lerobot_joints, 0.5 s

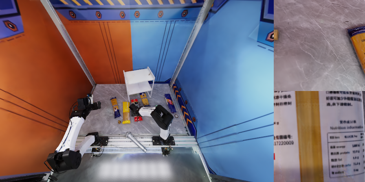R joints 48 104 54 -21 17 37, 284 -67 16, 43 4 -90, 13 -99 2, 91. L joints 8 53 48 -38 1 0, 284 343 211, 72 10 -69, 14 -99 1, 96. Camera -127 -67 890, 65 0 -76, -1 -100 -1
{"right_j1.pos": 48.4, "right_j2.pos": 104.3, "right_j3.pos": 54.5, "right_j4.pos": -21.2, "right_j5.pos": 16.7, "right_j6.pos": 37.1, "right_grip.pos": 94, "left_j1.pos": 8.0, "left_j2.pos": 52.9, "left_j3.pos": 47.7, "left_j4.pos": -37.6, "left_j5.pos": 0.9, "left_j6.pos": 0.1, "left_grip.pos": 99}

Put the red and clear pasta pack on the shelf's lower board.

{"right_j1.pos": 52.9, "right_j2.pos": 97.2, "right_j3.pos": 43.5, "right_j4.pos": -7.5, "right_j5.pos": 24.9, "right_j6.pos": 37.0, "right_grip.pos": 95, "left_j1.pos": 8.0, "left_j2.pos": 52.9, "left_j3.pos": 47.7, "left_j4.pos": -37.6, "left_j5.pos": 0.9, "left_j6.pos": 0.1, "left_grip.pos": 99}
